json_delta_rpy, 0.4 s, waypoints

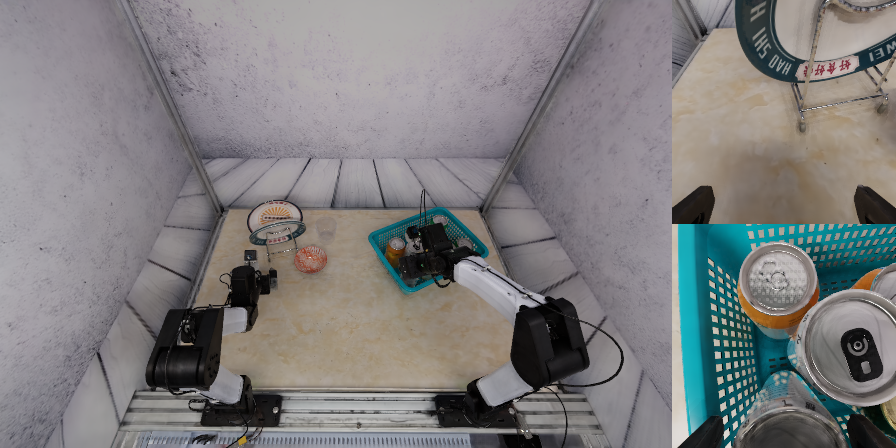R 381 -186 131, 52 16 -84, 29 -96 0, 76. L 385 325 82, 87 9 -48, 8 -100 -6, 88. Camera -125 53 898, 66 1 -75, 0 -100 -1

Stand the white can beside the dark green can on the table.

{"right": {"position": {"x": -0.7, "y": -0.2, "z": -1.5}, "rotation": {"roll": 0.0, "pitch": 0.0, "yaw": 0.1}, "grip": 0.69}, "left": {"position": {"x": 0.0, "y": 0.0, "z": 0.1}}}
